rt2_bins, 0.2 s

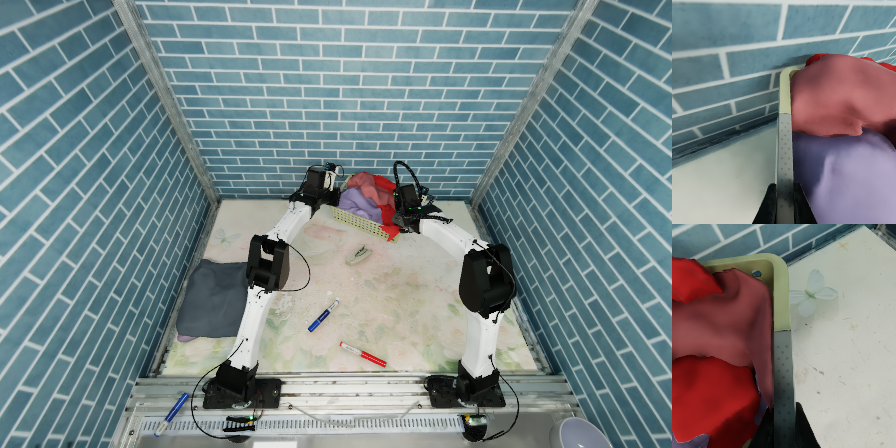R 521 -212 149, 64 -26 -72, -47 -88 -10, 12. L 646 45 154, 70 -50 -52, -46 -86 20, 13. Camera -125 69 895, 64 -2 -77, -1 -100 2

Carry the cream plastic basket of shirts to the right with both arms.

0 130 112 128 128 127 137 255 120 117 128 128 128 138 255
